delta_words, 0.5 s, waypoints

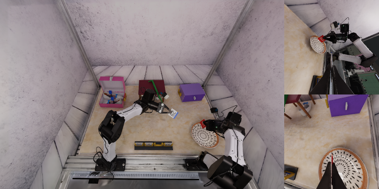R 437 754 376, -22 75 63, 98 18 12, 2. L 175 668 418, 93 17 -32, -3 -85 -53, 2. Camera 902, -2 76 65, 100 2 0

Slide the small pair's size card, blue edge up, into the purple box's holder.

R right 7 down 45 near 49 tipaway 1 cw 1 tipleft 3 close 2 L right 17 up 22 away 41 tipnear 13 ccw 5 tipright 12 close 2
